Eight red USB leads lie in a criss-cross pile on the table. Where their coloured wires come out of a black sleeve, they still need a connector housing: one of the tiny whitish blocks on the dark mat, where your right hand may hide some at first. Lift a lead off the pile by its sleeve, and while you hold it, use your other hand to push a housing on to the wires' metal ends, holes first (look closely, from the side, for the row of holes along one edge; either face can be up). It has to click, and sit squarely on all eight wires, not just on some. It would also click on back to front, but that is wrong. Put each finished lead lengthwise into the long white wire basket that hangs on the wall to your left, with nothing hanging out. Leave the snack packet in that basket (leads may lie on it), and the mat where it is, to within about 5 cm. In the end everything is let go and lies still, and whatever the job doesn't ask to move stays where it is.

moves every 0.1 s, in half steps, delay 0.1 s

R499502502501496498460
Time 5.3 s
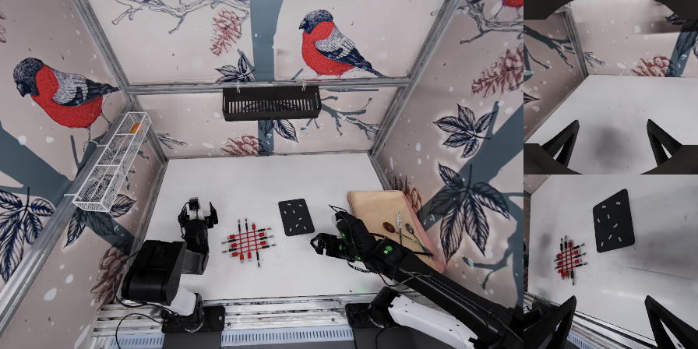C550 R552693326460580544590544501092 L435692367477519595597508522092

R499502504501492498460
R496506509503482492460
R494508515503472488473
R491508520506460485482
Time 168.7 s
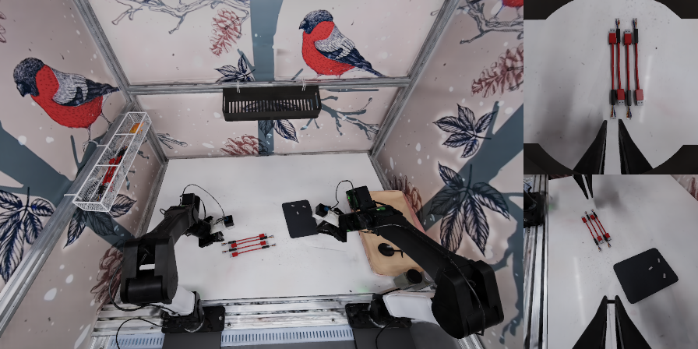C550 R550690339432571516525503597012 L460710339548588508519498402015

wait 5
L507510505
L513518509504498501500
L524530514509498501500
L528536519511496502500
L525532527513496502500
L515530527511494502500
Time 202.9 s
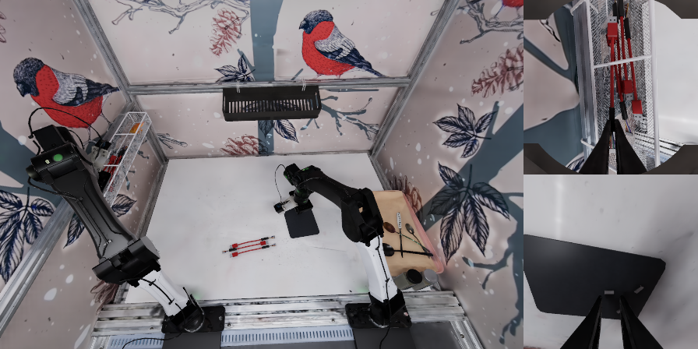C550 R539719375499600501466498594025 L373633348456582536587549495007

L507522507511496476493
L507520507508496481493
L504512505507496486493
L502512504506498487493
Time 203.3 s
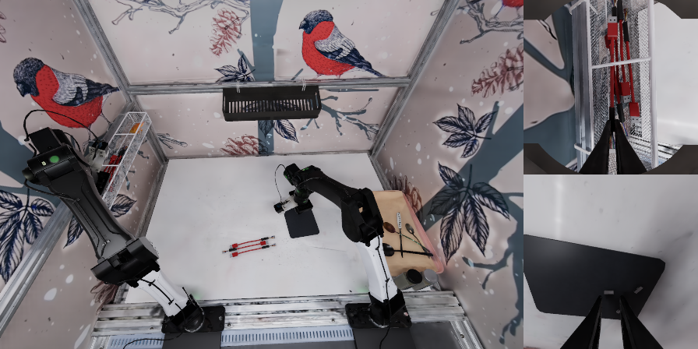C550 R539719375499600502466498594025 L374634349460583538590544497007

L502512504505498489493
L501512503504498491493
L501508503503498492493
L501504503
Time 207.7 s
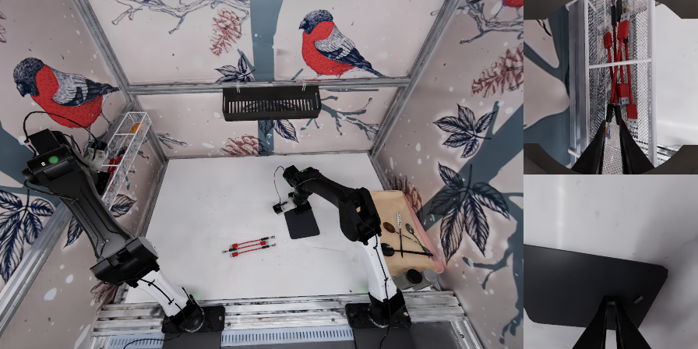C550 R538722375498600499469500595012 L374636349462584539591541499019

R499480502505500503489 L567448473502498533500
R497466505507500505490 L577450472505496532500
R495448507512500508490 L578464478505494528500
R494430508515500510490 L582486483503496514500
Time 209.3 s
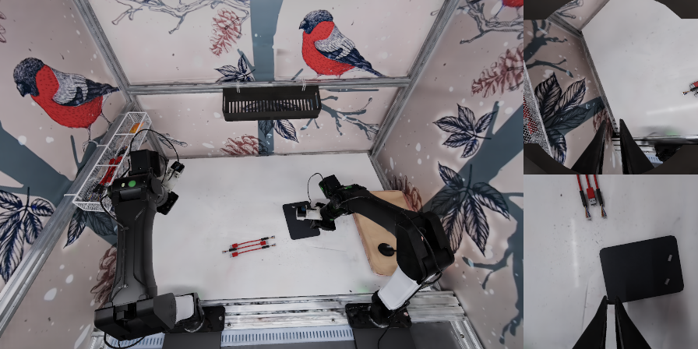C550 R549704348458591502505500600012 L422652346475587542584541464019

R491408467512526557490 L577538497501532488500
R491412470513524552490 L577538497501534488500
R487422487514518543490 L577540497499534487500
R486430495515512535490 L577540497500534486500
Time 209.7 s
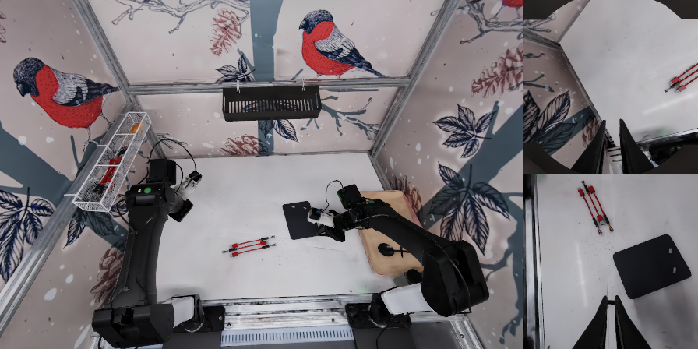C550 R552698339442581508521506598012 L434661345488590541579534449019

R484440509516506526490 L577540497500532486500
R485450514517502521490 L578540495500532486500
R486454517518500517490 L580540496500534486500
R486454517519500515490 L578540495501534484500
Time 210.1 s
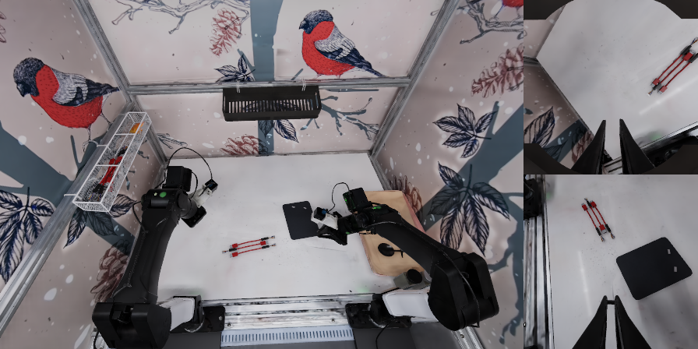C550 R551695337436577510525509596012 L445670345501593538572525436019

R486454517520498514490 L579540498501534484496
R488456518521498512490 L579540498501534484500
R490460515518498510490 L580540499500534483500
R492474512513500506490 L580544499498534484500
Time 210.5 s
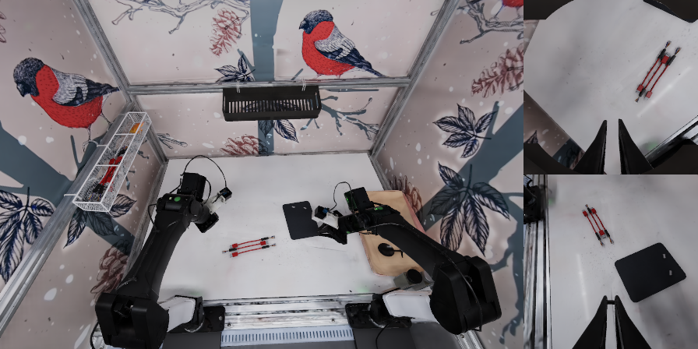C550 R550692338434574513525505597012 L457678344513593534563519425016

R496486509505500503490 L580550499496534485500
R498492506 L582552497496534485500
R499496504 L582550497495534482500
R499496504 L580550496495534482500
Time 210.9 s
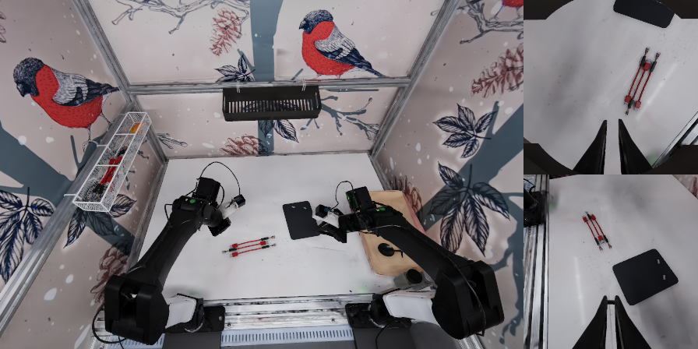C550 R550690338432571515525503597012 L468687343525593527551511415016

R499498504 L582548497496534481500
R501498503 L583548496496536481500
L583548496496536481500
L578546495497534483500
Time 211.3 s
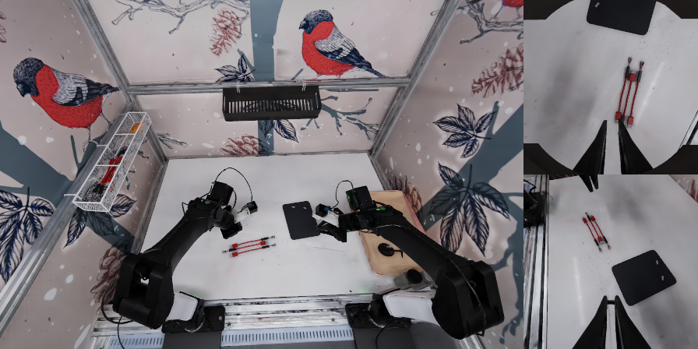C550 R549689339432571516525502597012 L480696343535592518538504408016

L559530494499526487500
L549526495499522487500
R501504498 L542524495501518488500
L541530494498516489500
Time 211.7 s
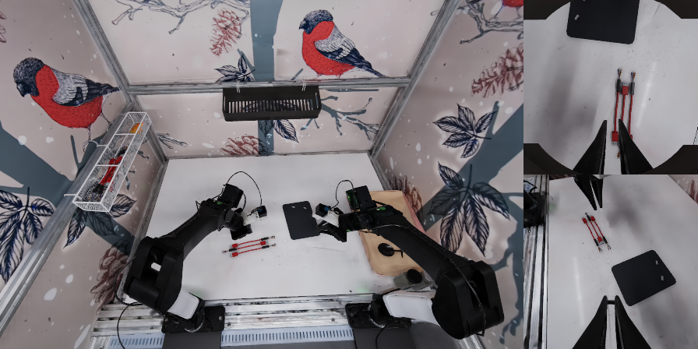C550 R549689339432571516525502597012 L488702344542590513527501404016

L533526491497514493500
L527520492499512494500
L522516493499510494500
L520516492499508494500
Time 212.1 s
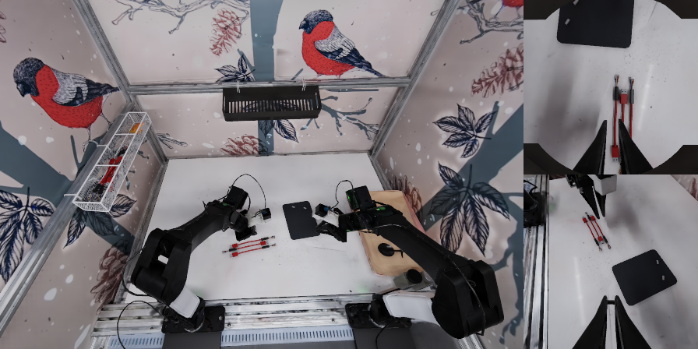C550 R549690339432571516525502597012 L493706344545589510523500403016

L517518490498506496500
L518518488498506496500
L515514489497506498500
L514514490497504498500
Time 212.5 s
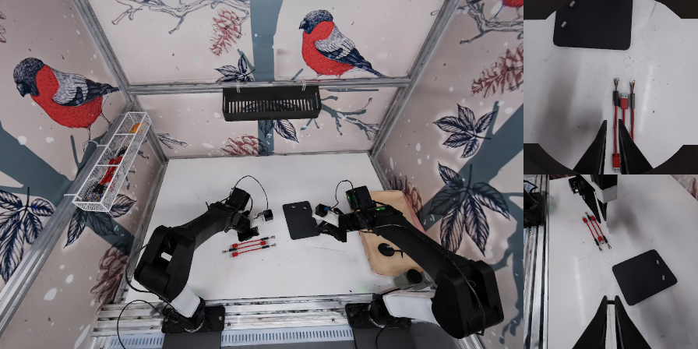C550 R549690339432571516525503597012 L495709344546588510521500402016

L512514489
L510510490
L506508487
L505506489
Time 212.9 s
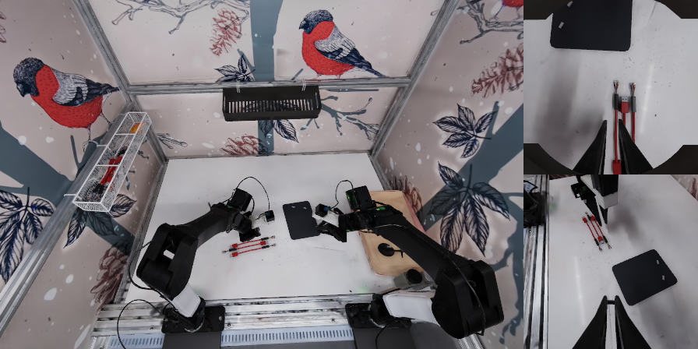C550 R549690339432571516525503597012 L496710344546588510521500402016

L503506488
L503506485
L503504485
L503504488
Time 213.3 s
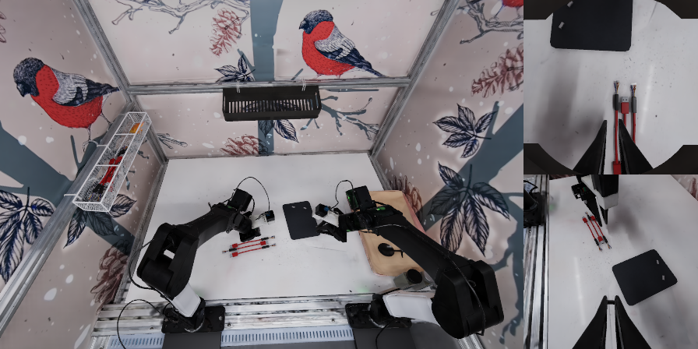C550 R549690339432571516525503597012 L496710344546588510521500402016

L503500492
L500500493
L499502494
L499502494
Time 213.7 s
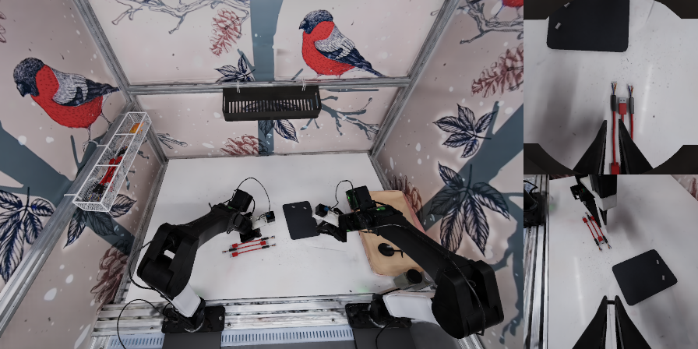C550 R549690339432571516525503597012 L496711344547588509520499402016

L498502496
hold
hold
hold
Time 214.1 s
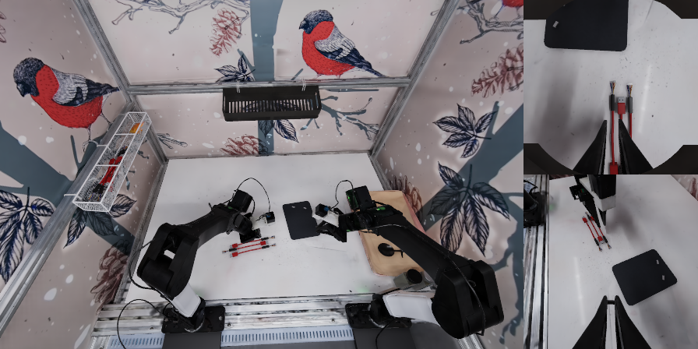C550 R549690339432571516525502597012 L496711343547588508520498402016

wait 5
L508506506503500499500
L516514508504500498500
L531526514508500496500
L537532520509500494500
L536528525512498493500
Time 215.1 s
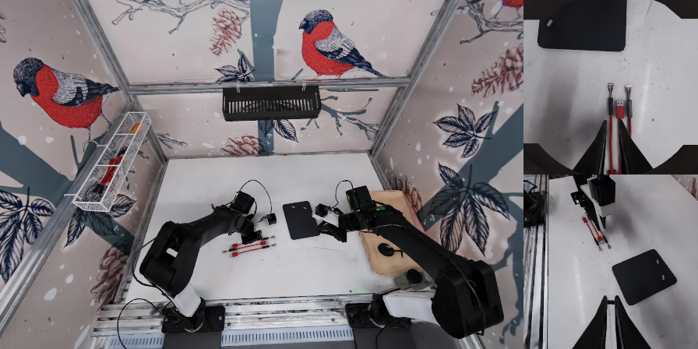C550 R550690339432572516525502597012 L499714342547588507519498402016

L530522527511498495500
L522518525509498497500
L517516521508498498500
L510514517506498499500
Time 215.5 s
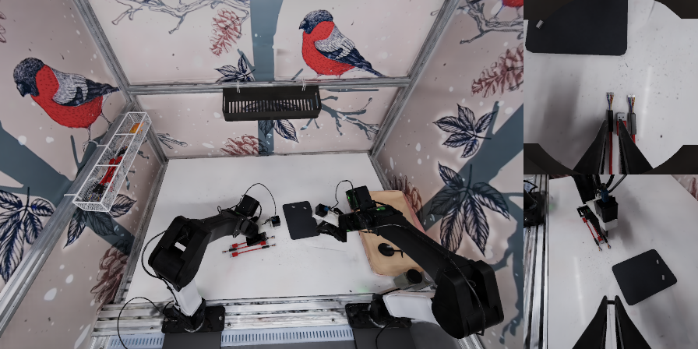C550 R550690339432572516525502597011 L502719343549587508518498402016

L505514513504498501500
L500516510502498501500
L499514509
L499514509501498503500
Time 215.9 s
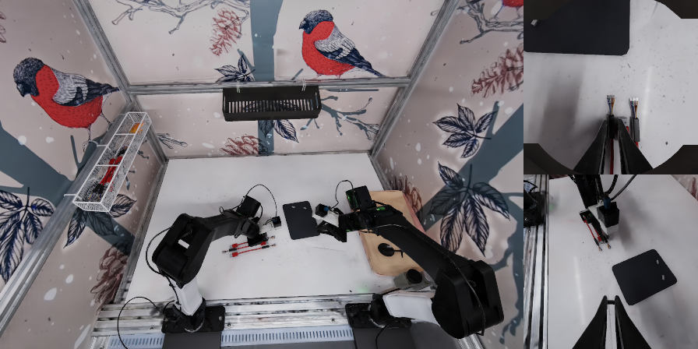C550 R550690339432572516525502597012 L503721344549587508518498402016

L498518506
L497516505
L497512505
L495512504501498506500
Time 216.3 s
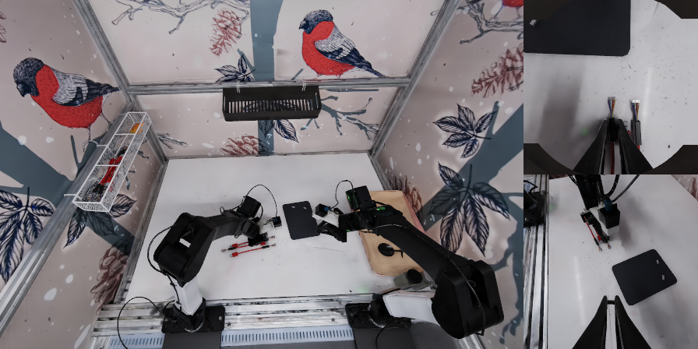C550 R550690339432572516525502597012 L504721344550587507518498402016

L495512504
L495512504
L493512503
L493510503
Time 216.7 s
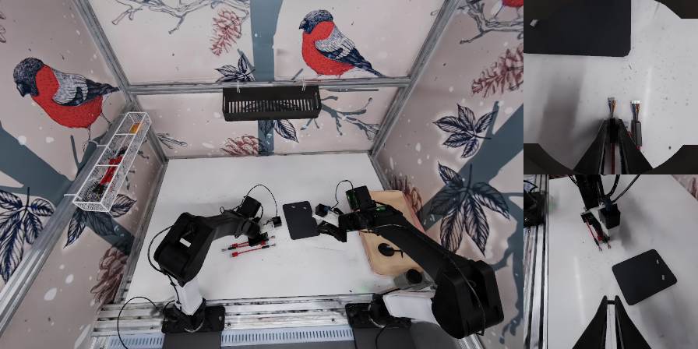C550 R550690339432572516525502597011 L504722344549587508519498402016

L493508503
L496502502
L496502502
L496502502
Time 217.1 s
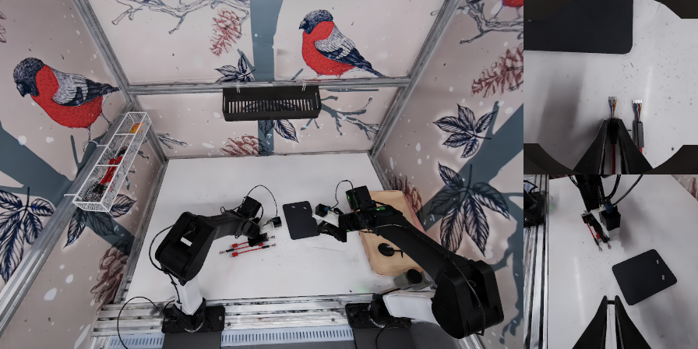C550 R550690339432572516525502597011 L504722344549587508519498402015

hold
L497502501499498502484
L497502501499498502484
L498502496497500501493
L498502496497500501493
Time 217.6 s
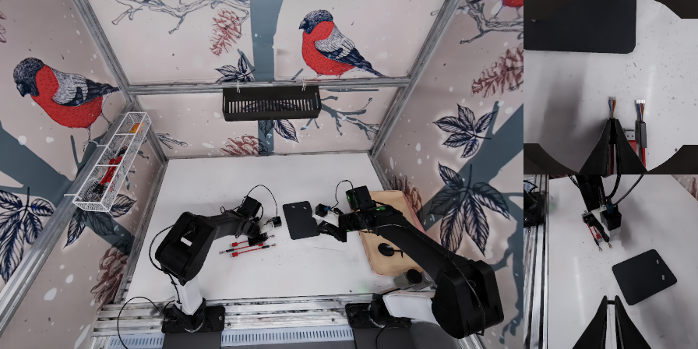C550 R550690339432572516525502597011 L503723345548587509519500402007

L498502496497500501493
L499502494
L498502496
L498498496
L498494496
L498480496
L498466496
L501446496497498498493
L502426497496496495493
L511412498494490484493
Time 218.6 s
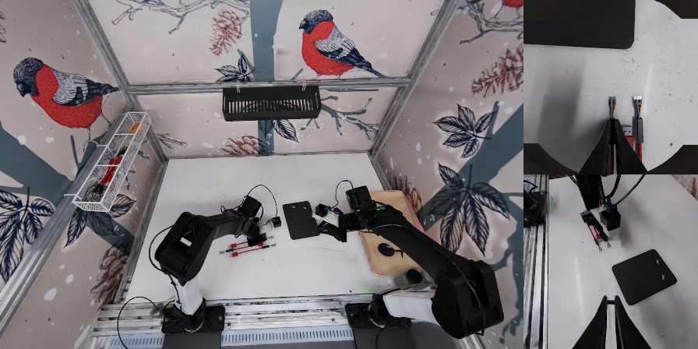C550 R550690339432572516525502597011 L502722343545589506520496402007

L520402506494486474493
R499500502499500502490 L527408504487480462493
R497498501495502504490 L531416497480476455493
R493494503484506509490 L531418497479472449493
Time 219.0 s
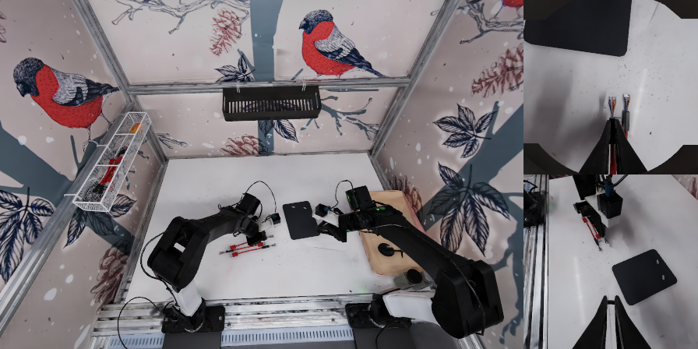C550 R550690339432572515525503597011 L502715342549587504527489404007

R488490504475508515490 L532420495476470447494
R482484505465510522490 L533422491477470445493
R477480501458512530490 L535420495478470444494
R475476498454514532490 L534418496478470444494
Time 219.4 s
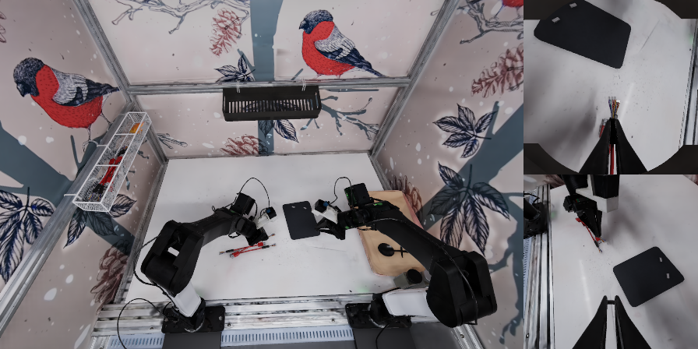C550 R549690341430570511529514595011 L504711340561579501540471413007

R473474496452514535490 L534414499481470443494
R472472495452514535490 L535412502481470443494
R472472495451514537490 L532410503483470443494
R473470496451514537490 L531408504483470443494
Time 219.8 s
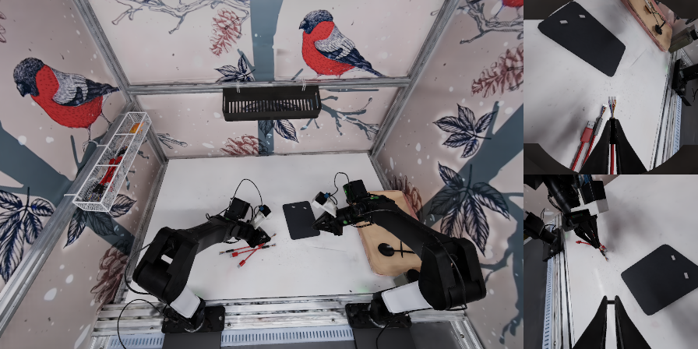C550 R546689342422562503534538586011 L506707337574567503548451427007

R472468498451514537490 L530406506483470443494
R473468501451514537490 L530404506483472443494
R472466502452514535490 L530404506486472442494
R474466506454514536490 L530402506488474443494
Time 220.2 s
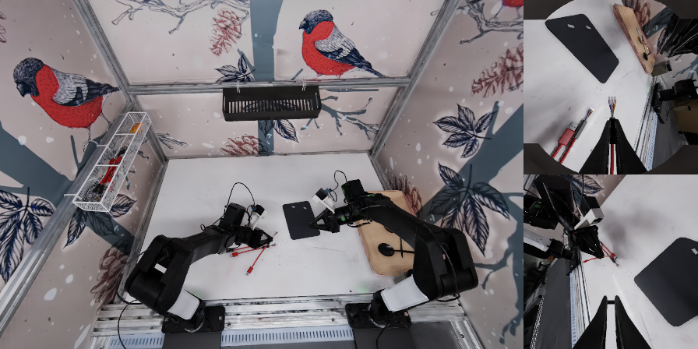C550 R543687342414551496534562571011 L508703335584554510550433446007

R474464509454514536490 L529400503488474443494
R476466508454514536490 L531396504491474443494
R477470506451514537490 L530394501491474443494
R477476501451514537490 L527394504492472444494
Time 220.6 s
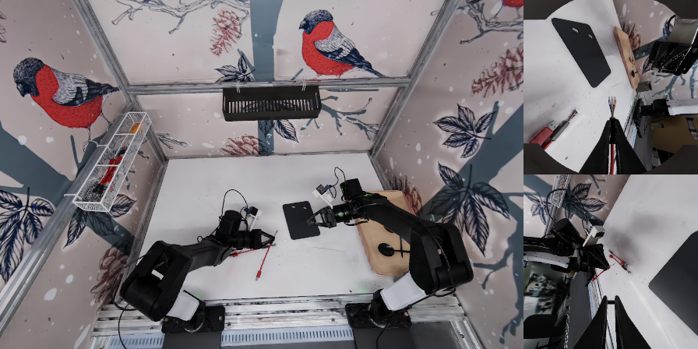C550 R539684344407538495530580552011 L510699334590540519544417466007

R477478501449514536490 L523394506494470445494
R478474504451512537490 L520392506494468445494
R477466509455512537490 L517392507493466447494
R474458509460510538490 L516390508494466445494
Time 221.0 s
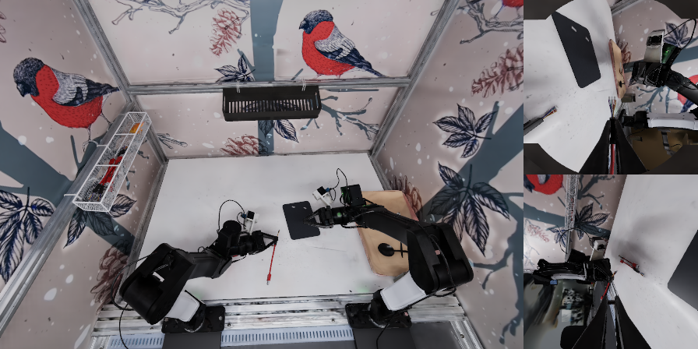C550 R537685345403523498522594525012 L513695332591528529533407484007

R473454508462510535490 L513392506492466444494
R466456508469508532490 L510398507493468447494
R463458504474506528490 L505404506495470451494
R470462501485504521490 L502410508501476460493
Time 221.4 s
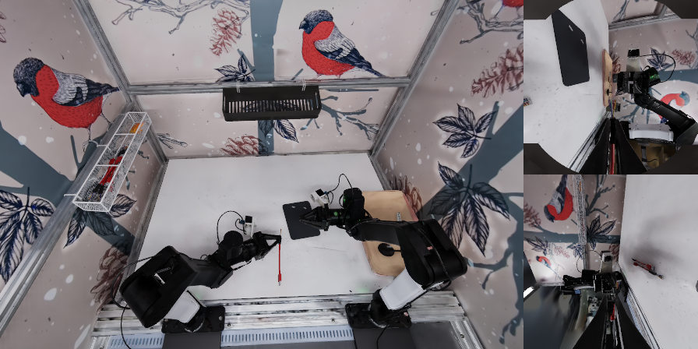C550 R533683346400509500509600502012 L515689331590517541519402499007

R474464502497506515490 L499418509506484466493
R479470503503506509490 L497426508511488473493
R478482500503506507490 L498432503511494476493
R480492501502504504490 L501438498512496479493
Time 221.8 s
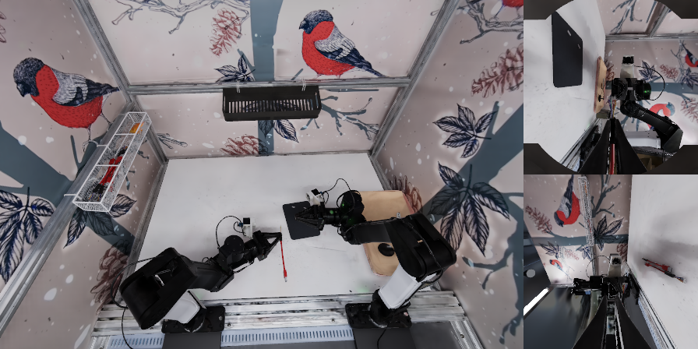C550 R529679346400503500503600496012 L515686332586512549511401505007

R483498503502506504490 L501438498514498480493
R483498503503506502490 L502440497515500481493
R482496502506504502490 L501440496515502481493
R486496503506504502490 L501446496515502486493
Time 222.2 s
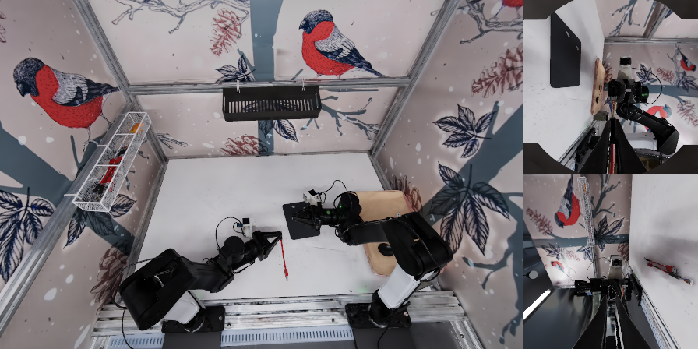C550 R526679346400502500502600494012 L515684333585509551507400505007

R492494504508504503490 L501464496510502490493
R495494507508504503490 L502482497506502495493
R497494505508504503490
R497494505508504503490 L503506499
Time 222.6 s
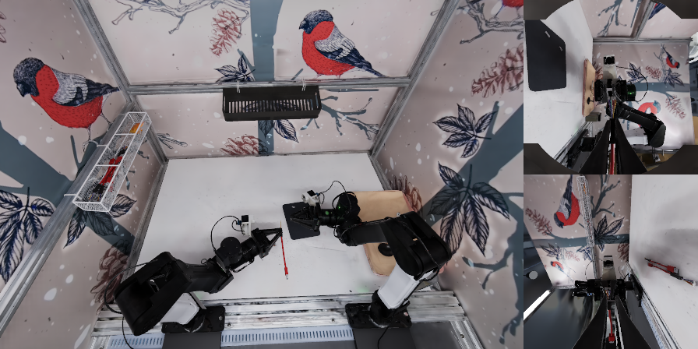C550 R525679346400502501502600493012 L515677332586500552500400499007

R497494505508504503490 L503510499
R498494503506504502490 L502512501
R499496502 L500510500
L500506500
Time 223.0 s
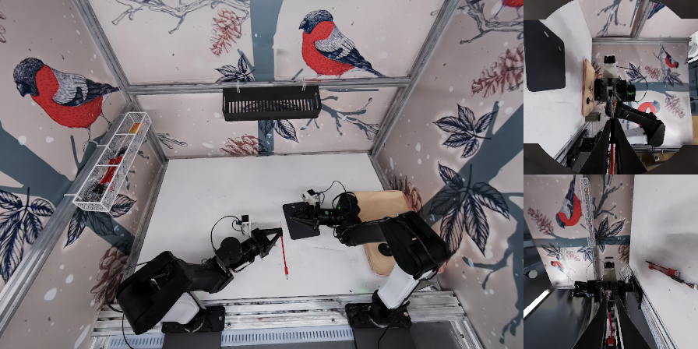C550 R525679346400501502501600496012 L515677332586500552500400499007

L500504500
hold
L500504500
L500504500
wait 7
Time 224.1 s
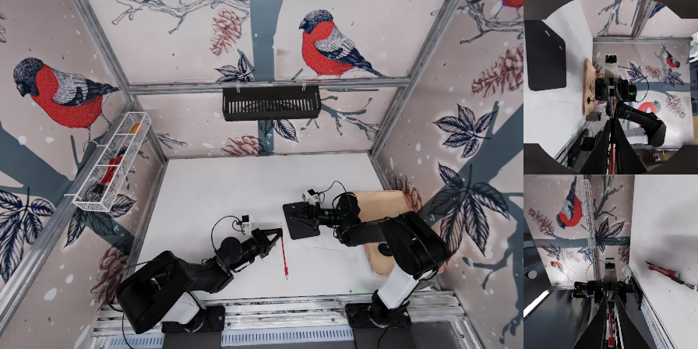C550 R525679347400501503501600496012 L515678332586500551501400500007

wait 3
R492498497
R486498495
R476498496
R473500496
R474498502
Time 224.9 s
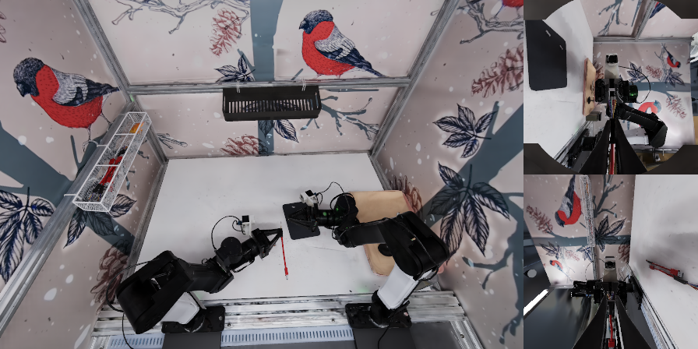C550 R523679345400501501501600497012 L515678332586501551501400500007

R478498504
R481498506
R483498508
R483498508
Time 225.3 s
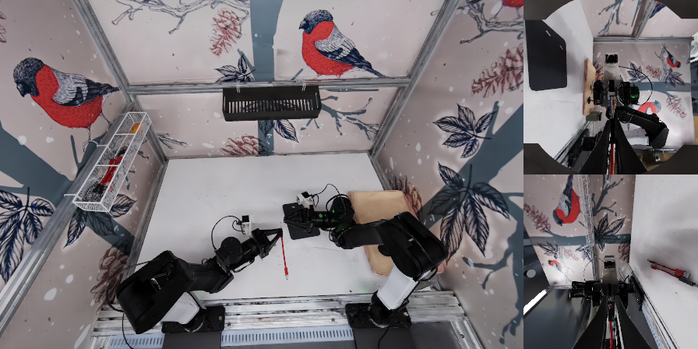C550 R519679343400501501501600496012 L515678332586501551501400500007

R486498507
R487498505
R489498505
R492498504
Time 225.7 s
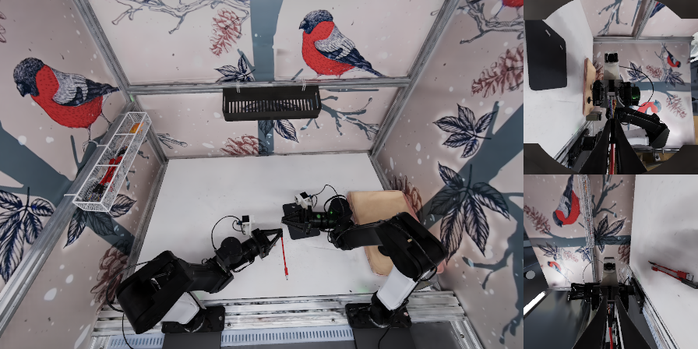C550 R517679343400502503501600496012 L516678332586501551501400500007

R495498504
R497498505
R497498505
R497498505
R497498505
R497498505
R497500505
R498502503
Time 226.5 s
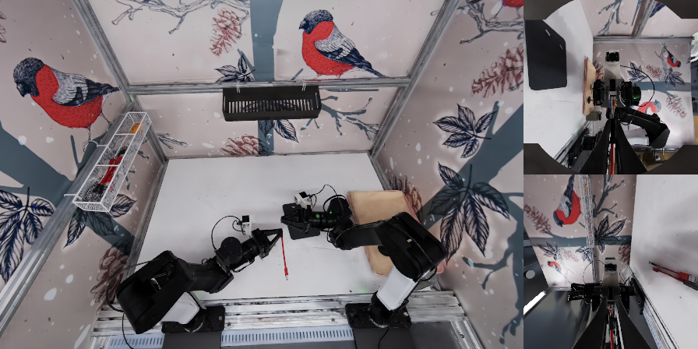C550 R517678343400501503501600497012 L516678332586501551501400500007

R499506502
R500506500
hold
hold
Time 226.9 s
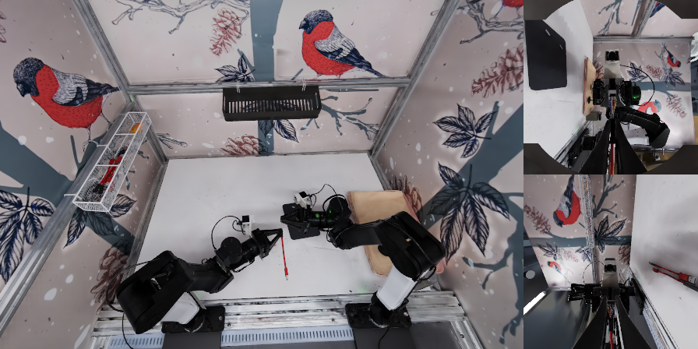C550 R517678344400501503501600497012 L516678332586501551501400500007

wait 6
R500500500
R499500494500496500490
R501500488500494500490
R500500486500490500490
R499500480500488500490
R500500483500490500490
R501500488500494500490
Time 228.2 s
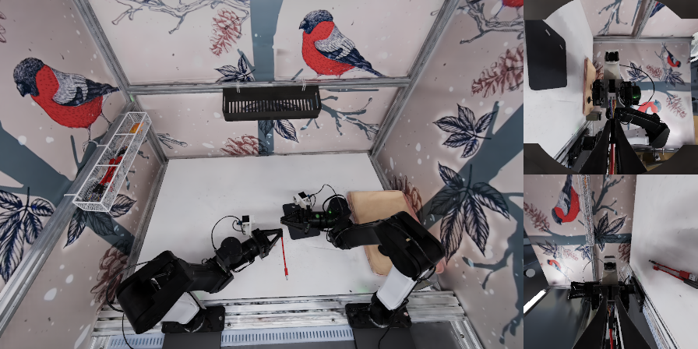C550 R517679343400501500501600497012 L516678332586501551501400500007

R500498490500494500490
R500498490500494500490
R500500490500494500490
R500500490500494500490
R500500490
